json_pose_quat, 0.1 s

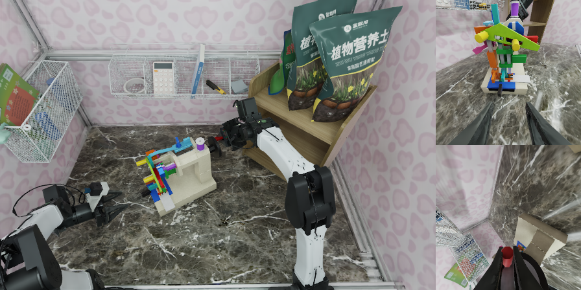R 488 -66 194, 46 56 -68, -61 -36 -71, 16. L 272 270 130, 51 -80 -30, -84 -54 -1, 49. Camera -122 -55 879, 64 0 -77, -1 -100 -1
{"right": {"position": [0.488, -0.066, 0.194], "rotation": [0.388, -0.819, 0.414, -0.085], "gripper": 0.016}, "left": {"position": [0.272, 0.270, 0.130], "rotation": [0.281, 0.706, -0.391, 0.519], "gripper": 0.049}}

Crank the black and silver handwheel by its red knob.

{"right": {"position": [0.495, -0.061, 0.210], "rotation": [0.402, -0.812, 0.412, -0.095], "gripper": 0.009}, "left": {"gripper": 0.050}}
